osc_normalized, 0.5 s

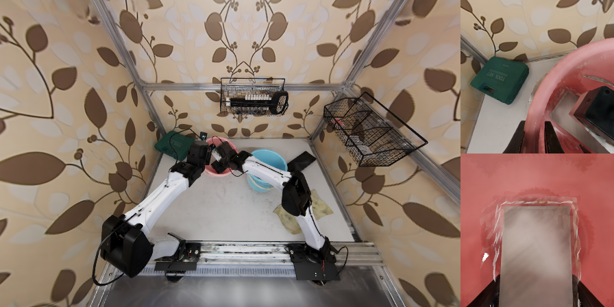R 412 140 136, 47 47 -74, 74 -67 5, 65. L 406 221 251, 85 15 -50, 0 -96 -28, 18. Camera -55 64 798, 63 1 -78, 1 -100 0

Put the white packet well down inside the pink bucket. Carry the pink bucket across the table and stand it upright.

[0.030, 0.028, -0.097, -0.015, 0.021, 0.000, -0.25, -0.004, 0.001, -0.006, 0.004, 0.008, -0.001, 1.00]
